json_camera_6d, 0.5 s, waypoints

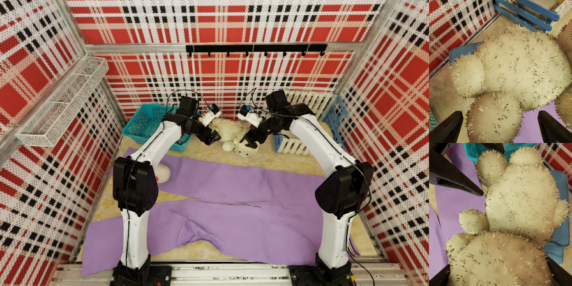R 133 -28 770, -58 27 77, 51 -62 60, 84. L -10 -51 827, 61 10 79, 58 62 -53, 85. Camera 797, 0 -64 -77
{"right": {"position": [0.133, -0.028, 0.770], "rotation": [-0.638, -0.738, -0.219, 0.506, -0.616, 0.604], "gripper": 0.084}, "left": {"position": [-0.010, -0.051, 0.827], "rotation": [0.539, -0.781, -0.316, 0.584, 0.617, -0.528], "gripper": 0.085}}

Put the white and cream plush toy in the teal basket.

{"right": {"position": [0.134, -0.028, 0.771], "rotation": [-0.637, -0.740, -0.215, 0.510, -0.614, 0.602], "gripper": 0.045}, "left": {"position": [-0.006, -0.047, 0.843], "rotation": [0.535, -0.790, -0.299, 0.612, 0.607, -0.508], "gripper": 0.085}}
